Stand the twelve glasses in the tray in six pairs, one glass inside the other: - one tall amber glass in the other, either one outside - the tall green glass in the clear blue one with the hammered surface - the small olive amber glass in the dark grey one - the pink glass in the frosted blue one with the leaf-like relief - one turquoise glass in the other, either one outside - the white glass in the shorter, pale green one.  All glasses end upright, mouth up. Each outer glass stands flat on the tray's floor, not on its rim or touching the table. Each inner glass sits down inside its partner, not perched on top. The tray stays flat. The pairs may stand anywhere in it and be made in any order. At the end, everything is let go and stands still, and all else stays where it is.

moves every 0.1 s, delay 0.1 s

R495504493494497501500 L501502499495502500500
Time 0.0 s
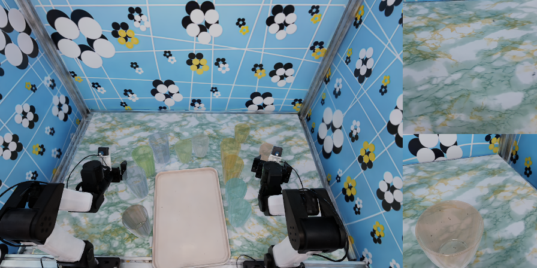C551 R571694381531533589595498468094 L407702381498544590600504501093

R491508485489494501500 L501504498489504500500
R487511477484492502500 L502499499485506499500
R484514472481490503500 L503490502484507499500
R482514469480489503500 L508479504485508499500
R481510469480488502500 L512474505486509500500
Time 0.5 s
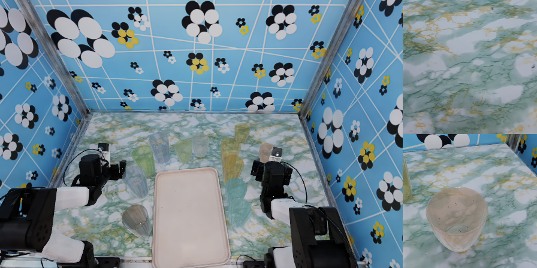C551 R568693376525542587597497474094 L407701382501555584600503497093

R480504470482487502500 L513469505487509500500
R484503478486489502500 L511478502489507500500
R483498482487489502500 L515478502491507500500
R482495483487488501500 L519476503492508500500
R481488482488487501500 L525466509495509500500
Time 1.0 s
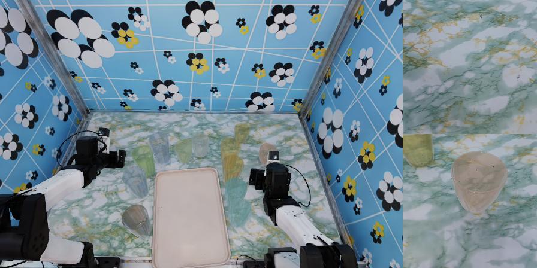C551 R562693367512557581599497487094 L410690386506564577600502491093

R484489485491489501500 L521470509497508500500
R481490481488487501500 L527479506494508500500
R478491476485485501500 L534489503490509501500
R473487473483482500500 L543491503488510501500
R471487470482481500500 L545491502489510501500
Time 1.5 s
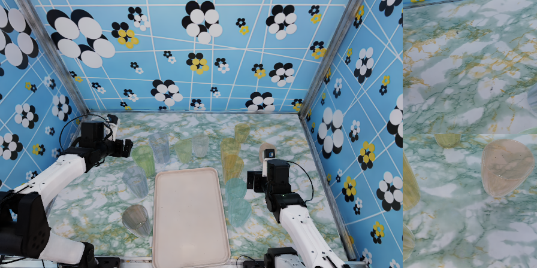C551 R556688361500566575600498502094 L420679391514568572598502480093

R469492469481481499500 L543496501489508502500
R468496468480482498500 L543500500489507502500
R468499469482483497500 L540502500490505502500
R472500473485486497500 L534502500492503501500
R478501476488489498500 L526501500494502501500
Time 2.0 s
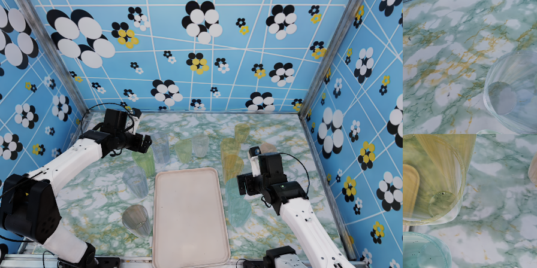C551 R543683353485579560597499525094 L439678392522575562594500466093

R487500484491493498500 L515500500496500501500
R489499487493495499500 L513499501497500501500
R489498489495496499500 L513498501
R488497490495495499500 L515498502498500500500
R490496492496497499500 L514498502
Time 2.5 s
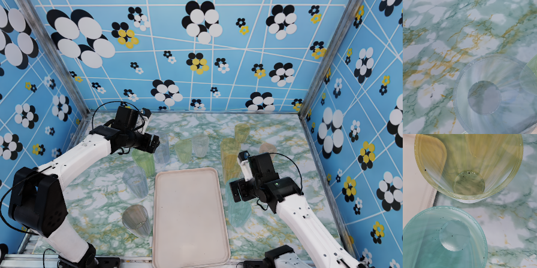C551 R537684347481585550593500536094 L446679392523579557593500463093

R492495494497498499500 L511497503499500500500
R493495494497498499500 L510497503
R494495494497498499500 L511497503499500500500
R494495495497499499500 L511497503
R496496495 L509496503499500500500
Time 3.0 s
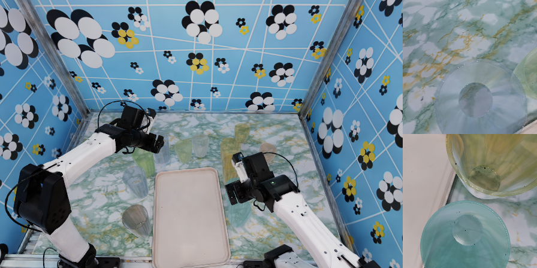C551 R533684345479586546592501540094 L450680392524580556592499462093

R498496497 L505497502
R501496498 L503496501
R501495499 L503497501
R501495500 L503496502
R501495500 L503496502
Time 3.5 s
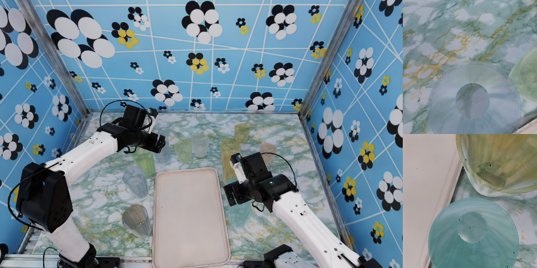C551 R532684344479587544591501541094 L451680393524580555592499461093

R501496500 L503497502
L501499500
L500500500
hold
hold
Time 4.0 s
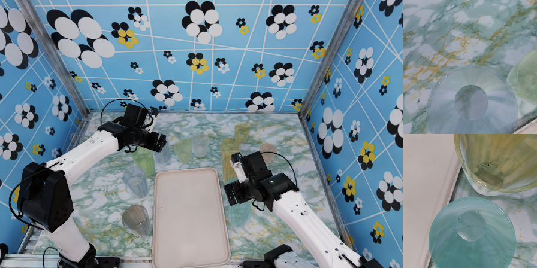C551 R532683344480587544592501540094 L452679393523580555592499462093

hold
R497506510502499501500 L504507507501500500500
R494513519504499502500 L508515514502500499500
R493520520503499501500 L509520517
R494525516 L509520517502500499500
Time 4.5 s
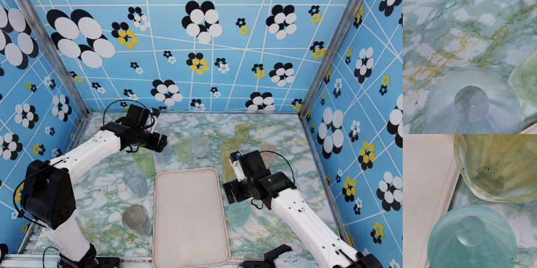C551 R531685347480587545592501540094 L453682394523581554592499462093

R498522509500499500500 L506513513
R499517506 L505509510502501499500
R500511504501499500495 L503503507
R501509502501500500495 L502500505
R502508500 L502498504
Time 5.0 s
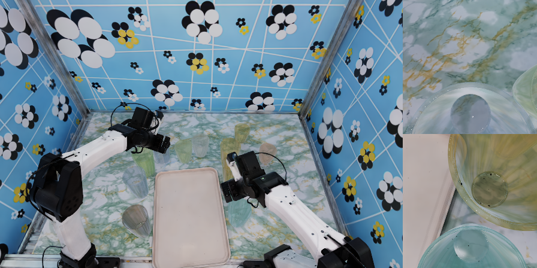C551 R530690350480587545592500540091 L454688397523581553593499462093

R502507499 L502497504
R502508499499499500495 L502498504502501499495
R502508499499499500495 L501498503502501499495
R502506499499499500492 L501499502501500500492
R501503499500499500492 L500500501501500500492
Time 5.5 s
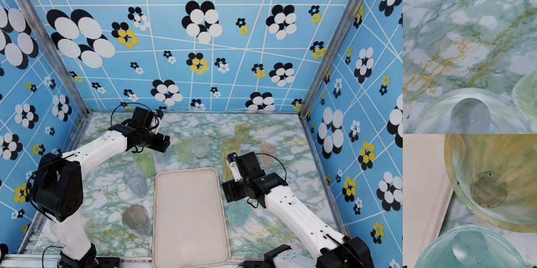C551 R530692350480587545592500540084 L455687398523580555593499462088

R500502497499499500492 L499503498499500501492
R501503495497500499492 L498505495497500501492
R501495494497500499495 L497497491495502502495
R502486493496499499495 L497488486493503503495
R495478493497497499506 L497474488493504503506
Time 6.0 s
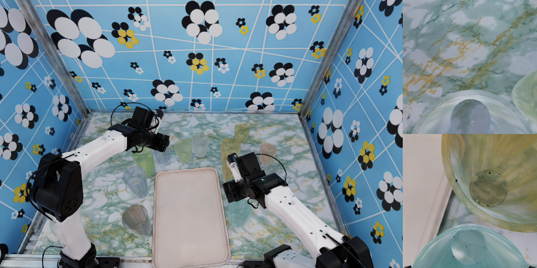C551 R531692349481588544591500541080 L454687398523581554592499462084

R488472496499495500500 L499461491495506502500
R483471499501493501500 L500458492496507501500
R480476497501492501500 L503459491497507501500
R480480495500492501500 L504464489496507501500
R479482494500491501500 L506464489497506500500
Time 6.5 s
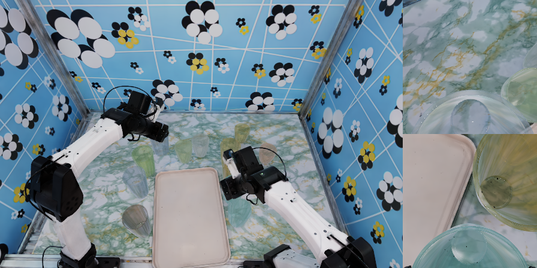C551 R527685349478588542589500546080 L456670399525581553590500457084

R485484496500493501500 L504477489496505500500
R481484493501491501500 L510480483498506500500
R477484489501489501500 L518481478499507500500
R479486490501490502500 L518483480499507500500
R479487487501488502500 L522481475501508499500
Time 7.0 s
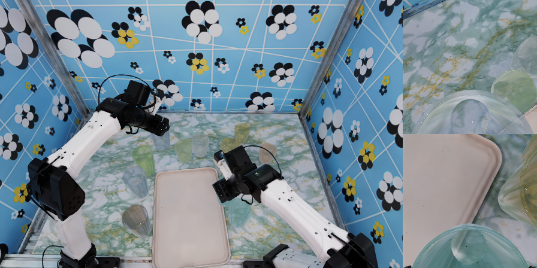C551 R520682345474588539583500556080 L460660396528581552588500452084

R478488484501486502500 L522483471502508498500
R475489477502483502500 L526488464501509499500
R476490473502481502500 L528489459502510498500
R481492470502482503500 L528491461503509498500
R486496468501482502500 L527495464503508497500
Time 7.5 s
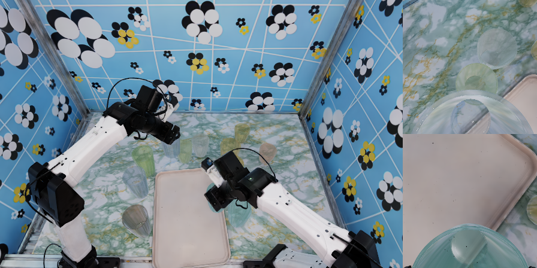C551 R512681338467588534571500571080 L471659386535581547581500441084

R489501466500483501500 L528502471503507497500
R490503465500484501500 L529507476503507497500
R492503467499485501500 L527508480503506497500
R494500476499489502500 L519502487504503497500
R496498484500493502500 L515500491504502497500
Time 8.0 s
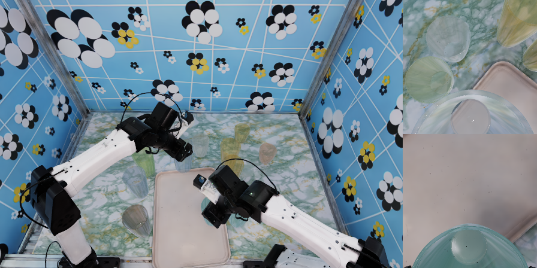C551 R508683326460588527555500584080 L483666374540582541572499431084

R497497489500495501500 L512500493503501497500
R497497490500496501500 L511503493502501497500
R498496492500497502500 L510503492
R498496493500497502500 L508504494501500498500
R499496493 L506502495
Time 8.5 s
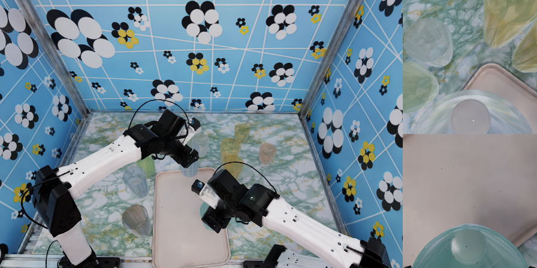C551 R507684324459588525551500586080 L488670371543581541570499428084

R498496493500497502500 L505502496501500499500
R498497493 L505504496
R498496493 L505506495
R497496493 L505507495500500500500
R497495494 L503506496
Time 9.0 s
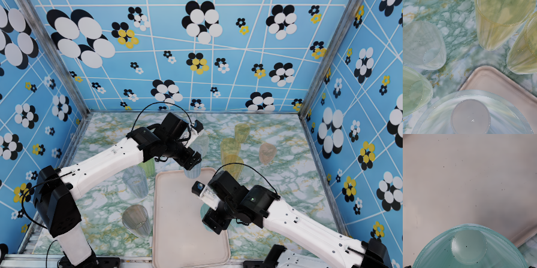C551 R507684323459588524550500587080 L491671370544580541568499427084

R498496495 L501504498
R498495496 L500504498
R498495496 L500504498
R498495496 L500503498
R499496497
